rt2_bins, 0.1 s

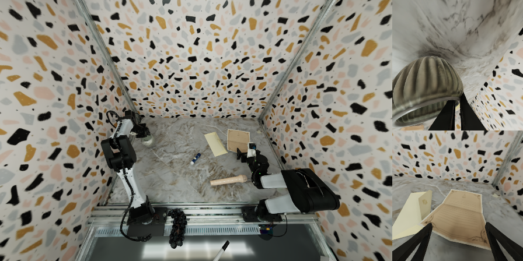R 356 -287 103, 97 2 -25, 4 -100 6, 94. L 497 403 92, 36 -26 -89, 93 3 37, 8. Camera -53 60 794, 64 -2 -77, -1 -100 1

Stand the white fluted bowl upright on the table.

0 128 128 128 128 128 128 0 129 127 126 128 128 126 255
